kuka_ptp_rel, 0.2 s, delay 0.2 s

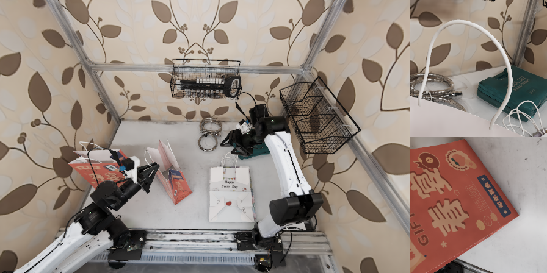R joints 9 92 105 -85 -37 26, 299 -156 305, 16 64 -76, -12 -75 -65, 61. L joints -40 24 27 -4 -2 -10, 210 138 300, 79 -62 -1, -61 -78 17, 11. Camera -118 -60 891, 63 0 -77, 1 -100 0

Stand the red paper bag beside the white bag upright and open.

R: GRIP(61.1)
L: PTP_REL {A1 0.08, A2 -0.06, A3 -0.05, A4 -0.03, A5 0.08, A6 -0.06}
L: GRIP(27.6)
